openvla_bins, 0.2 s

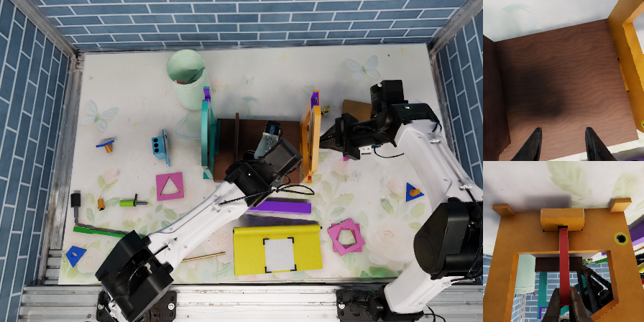R 204 -46 787, -70 14 70, -6 97 -25, 8. L 63 1 802, 15 -24 96, 97 25 -9, 43. Camera 868, -2 -26 -97

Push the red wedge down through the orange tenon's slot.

126 128 131 127 128 127 0 128 128 128 128 128 128 122
